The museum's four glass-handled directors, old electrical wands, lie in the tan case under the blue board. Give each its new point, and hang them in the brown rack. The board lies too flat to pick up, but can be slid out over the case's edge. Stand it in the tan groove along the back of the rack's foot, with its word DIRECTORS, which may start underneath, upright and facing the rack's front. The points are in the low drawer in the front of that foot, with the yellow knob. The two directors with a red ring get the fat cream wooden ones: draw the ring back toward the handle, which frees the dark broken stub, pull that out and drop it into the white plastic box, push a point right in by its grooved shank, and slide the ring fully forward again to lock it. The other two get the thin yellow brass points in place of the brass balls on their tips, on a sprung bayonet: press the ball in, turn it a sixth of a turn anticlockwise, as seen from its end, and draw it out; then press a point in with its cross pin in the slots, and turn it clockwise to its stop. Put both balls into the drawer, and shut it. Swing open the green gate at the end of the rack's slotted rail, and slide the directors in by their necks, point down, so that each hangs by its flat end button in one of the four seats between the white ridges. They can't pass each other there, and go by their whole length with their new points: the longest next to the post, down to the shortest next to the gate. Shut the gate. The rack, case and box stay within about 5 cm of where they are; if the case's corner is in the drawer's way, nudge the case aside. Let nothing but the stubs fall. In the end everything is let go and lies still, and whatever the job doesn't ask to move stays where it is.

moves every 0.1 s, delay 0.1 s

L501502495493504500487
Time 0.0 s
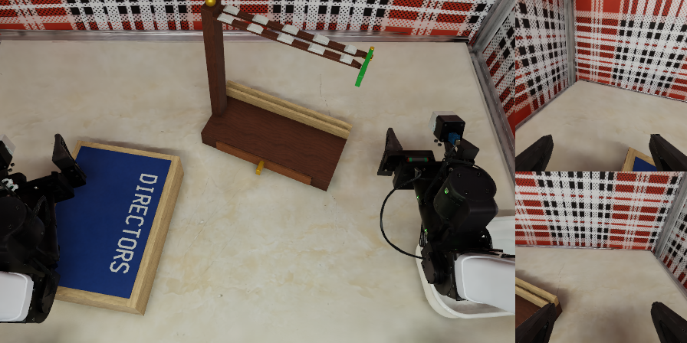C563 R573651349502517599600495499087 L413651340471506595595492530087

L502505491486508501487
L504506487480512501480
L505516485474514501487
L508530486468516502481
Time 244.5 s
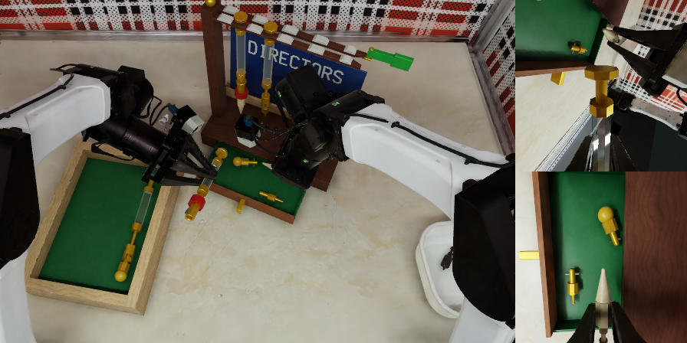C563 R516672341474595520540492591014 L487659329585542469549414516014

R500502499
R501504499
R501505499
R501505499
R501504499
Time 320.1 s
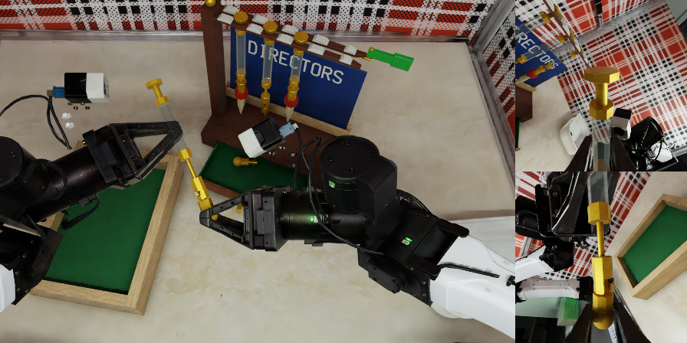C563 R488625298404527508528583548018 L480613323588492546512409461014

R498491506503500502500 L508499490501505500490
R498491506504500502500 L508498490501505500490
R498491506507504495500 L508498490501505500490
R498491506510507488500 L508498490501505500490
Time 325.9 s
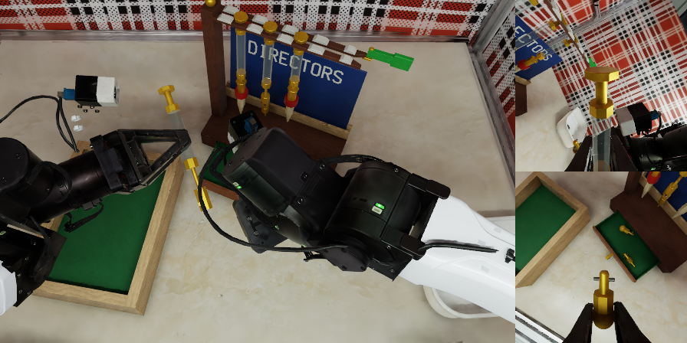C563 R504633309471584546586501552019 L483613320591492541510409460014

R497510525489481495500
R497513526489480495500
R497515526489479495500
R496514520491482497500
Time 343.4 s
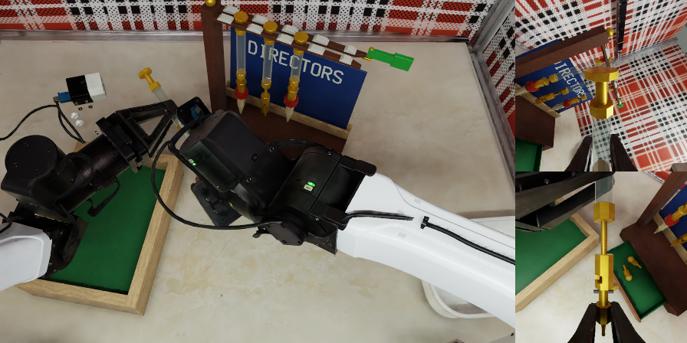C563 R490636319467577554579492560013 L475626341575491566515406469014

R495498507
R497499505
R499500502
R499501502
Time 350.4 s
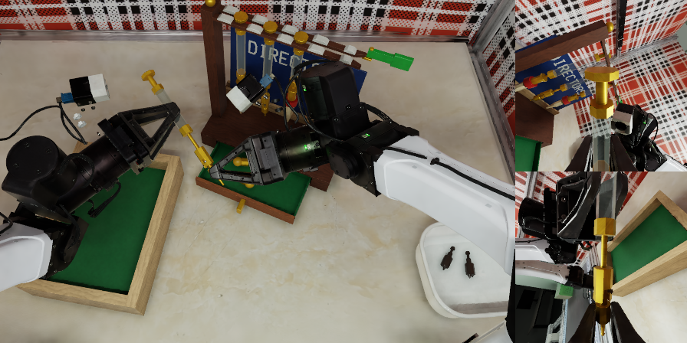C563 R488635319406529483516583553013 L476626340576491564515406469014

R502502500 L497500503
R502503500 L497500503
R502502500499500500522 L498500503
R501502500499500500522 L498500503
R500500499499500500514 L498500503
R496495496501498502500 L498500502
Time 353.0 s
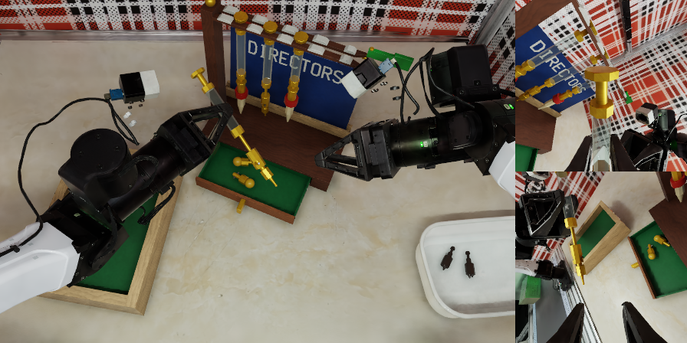C563 R528630323415552511548565559035 L496621337571502571534412468014

R541494500509508488500 L531511508504488519490
R542496499509508487500 L531514508505488520490
R543496499509507487500 L531512507507489520490
R541496500509507488500 L530507506508490519490
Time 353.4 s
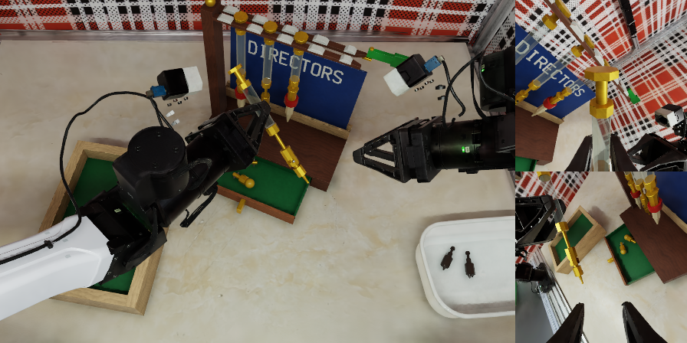C563 R543628324425560527562552559035 L509621338563508577552421466014

R542495500510507488500 L531505505509491518490
R542496500511507487500 L531504506510491518490
R540496500510506488500 L530505505510492518490
R541497500511507488500 L531505504511493518490
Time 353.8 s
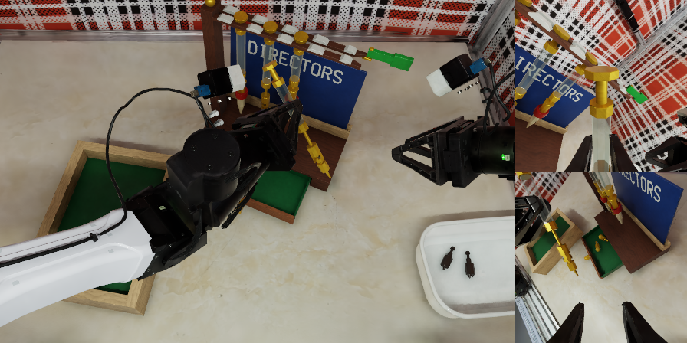C563 R557627325435564540573538557035 L520620339557508582564433462014

R542498500511507488500 L531506504512493519490
R540498500510506489500 L530505504511494518490
R540500501510506489500 L532504503512494518490
R541503502510507489500 L532503503513494518490
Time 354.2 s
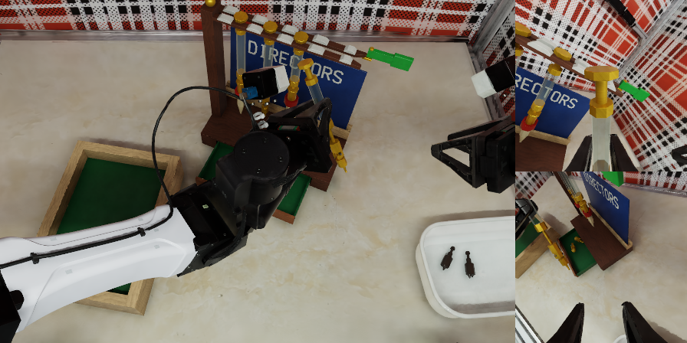C563 R571625326446565553581524554035 L529620340551507585575448459014

R539503502509506489500 L531503502513494517490
R525501501507504492500 L536503502515494518490
R512500502504501494500 L541502502516494520490
R504501501502499497500 L531500502513495515490
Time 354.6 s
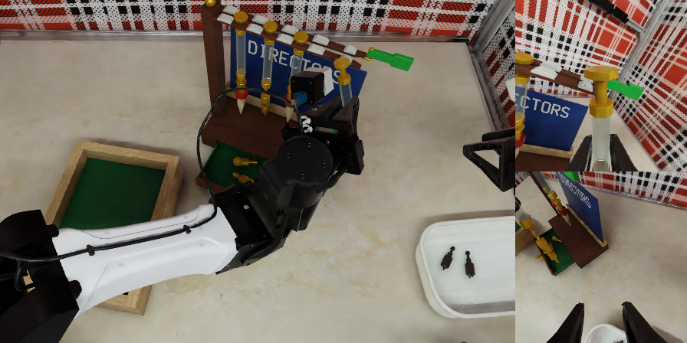C563 R580625326454565561586514550035 L539620341547504588583463458014

R502501500 L532501500514495516490
L535500501515494518490
L541502504516494519490
L541509503515495520490
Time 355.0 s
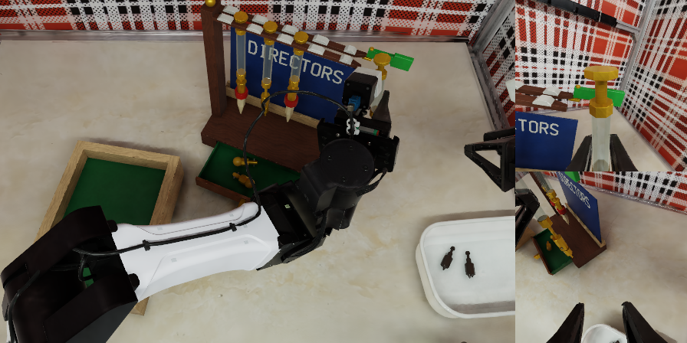C563 R580625326454565561585512551035 L551617343542496591589484458014

L529523508510497516490
L518532514507497512490
L500529517503498508490
L489522517502499505490
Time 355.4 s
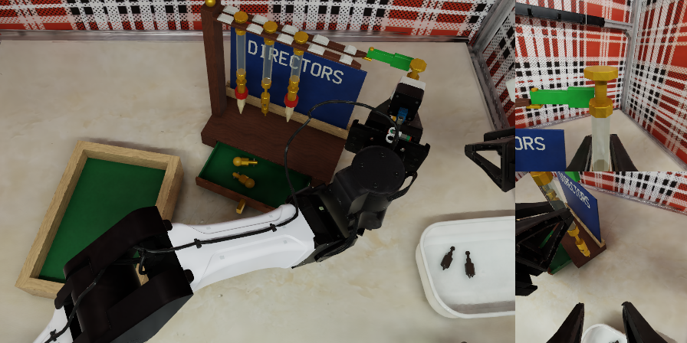C563 R580625326455565561585511551035 L558624345541494591591498459014

L481513517501500503490
L486509511
L490502505501502501490
L494492500502504499490
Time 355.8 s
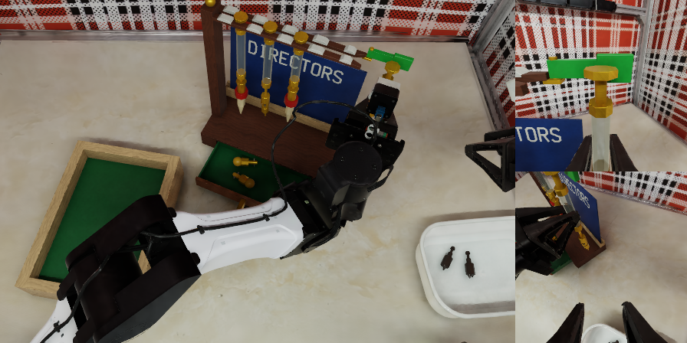C563 R580625326455565561585511551035 L551630352537496593593501463014

L494490499502504499490
L494488498502504499490
L495486500502503499490
L496485499502502499490
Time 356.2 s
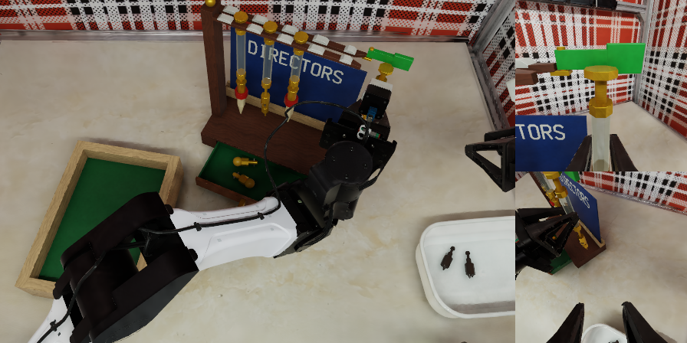C563 R580625326455565561585511551035 L550631352539496592592501461014

L499487497502502499490
L501488495502503499490
L501488495502503499490
L501489495502503500490
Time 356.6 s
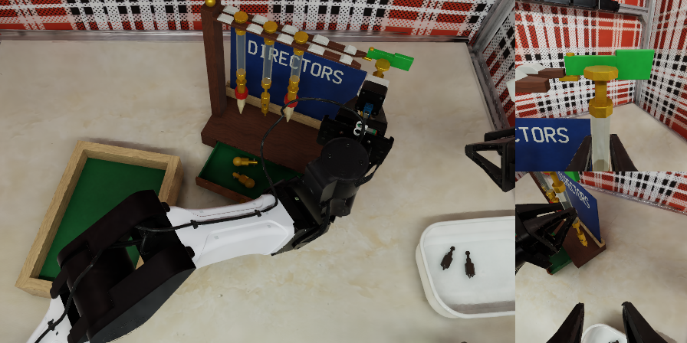C563 R580625326455565561585511551035 L549630353538496592592500462014

L501490496
L498493499
L496497501
L495502503
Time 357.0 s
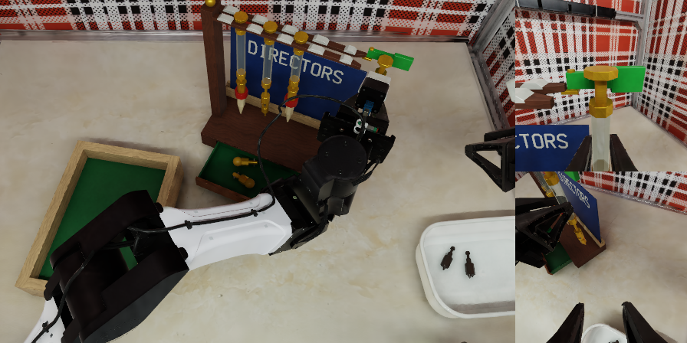C563 R580625326455565561585512551035 L549627352540494591591500459014

L494503505
L493503506
L495502504
L497501503
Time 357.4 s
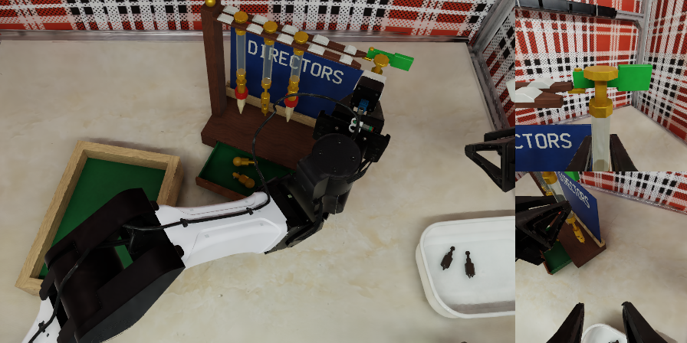C563 R580626326455565561585512551035 L547628353541494591591501459014

L499500501
L499501501
L499501501
L499501501
L499501501
L499501501
L499501501
hold
L498501503
L497500505
L495500505
L493500505
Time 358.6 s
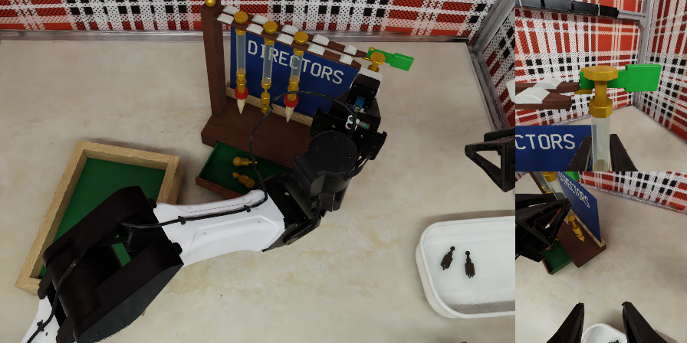C563 R580626326455565561585512551035 L546628354541494591591501459014

L495500502
L496499502
L496498501
L494499502
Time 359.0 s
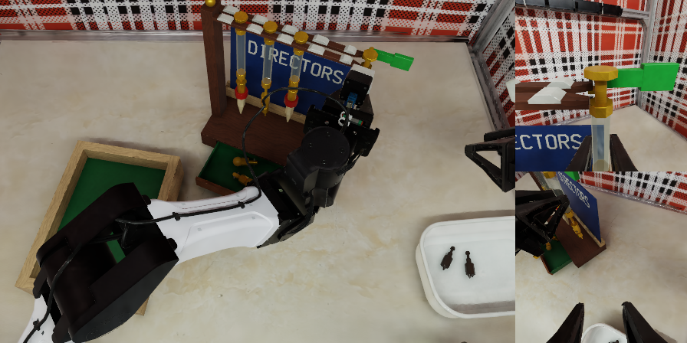C563 R580626326455565561585512551035 L544628355540495591592502460014

L493499503
L496499502
L499499501
hold
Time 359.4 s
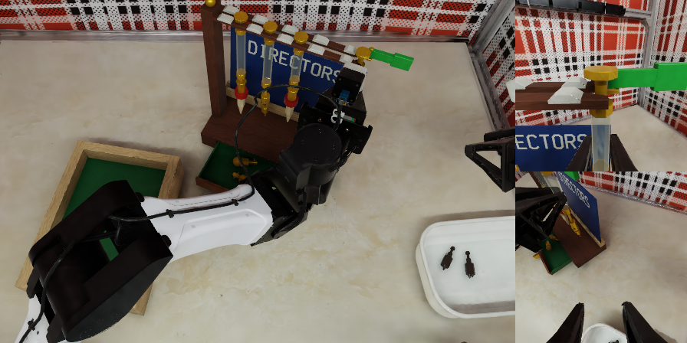C563 R580626326455565561585512551035 L542628356540494591592502460014

L502499498
L501500499
L501500499
L501500499
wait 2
L497501502
L493502504
L487501507
L484499509
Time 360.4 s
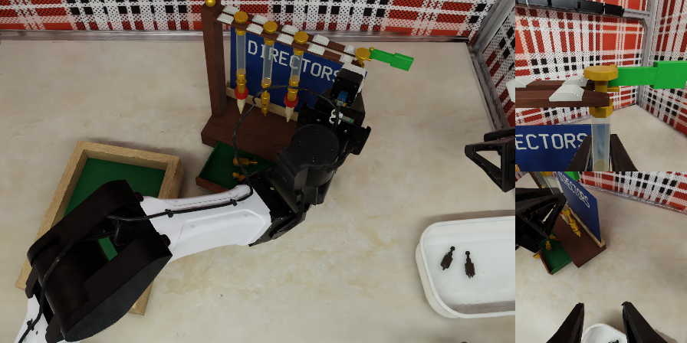C563 R580626326455565561585512551035 L541629356541495591591502459014

L485497509
L488496507
L490498506
L491500506
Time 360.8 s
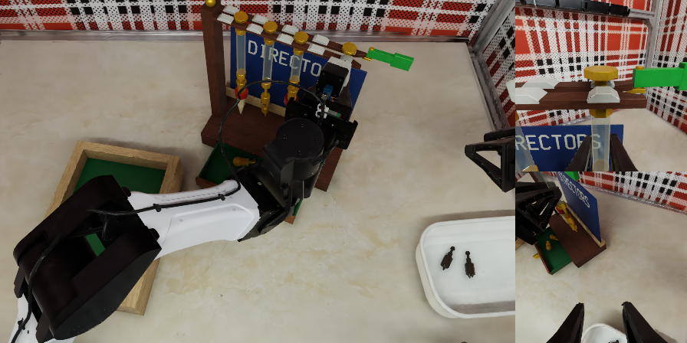C563 R580626326455565561585512551035 L536628359541494591591502459014

L492500505
L492500505
L491500505
L492500505
